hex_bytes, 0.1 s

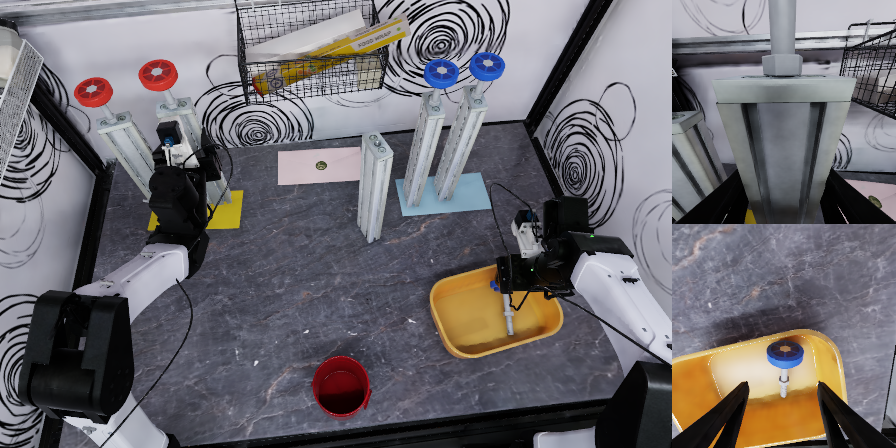R 343 762 311, -2 97 25, 100 2 3, 70. L -289 595 536, -18 -5 98, 98 0 18, 61. Camera 865, -1 87 50, 100 1 0

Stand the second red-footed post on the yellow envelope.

8008008008008008004037C67FD7FB8007F080495A
